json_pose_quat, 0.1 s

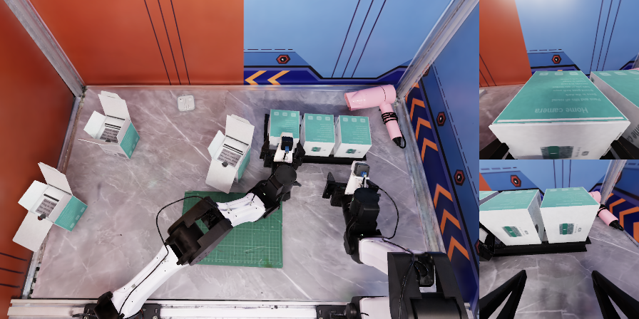R 374 -316 70, 90 -8 -42, -10 -99 -3, 94. L 500 -134 83, 100 -9 -3, -9 -99 -4, 81. Camera 6 -14 950, 44 1 -90, 1 -100 -1
{"right": {"position": [0.374, -0.316, 0.070], "rotation": [0.016, 0.842, -0.051, 0.537], "gripper": 0.094}, "left": {"position": [0.500, -0.134, 0.083], "rotation": [0.018, 0.715, -0.047, 0.697], "gripper": 0.081}}

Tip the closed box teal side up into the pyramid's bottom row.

{"right": {"rotation": [0.016, 0.841, -0.051, 0.538]}, "left": {"position": [0.499, -0.137, 0.079], "rotation": [0.028, 0.710, -0.044, 0.702], "gripper": 0.075}}
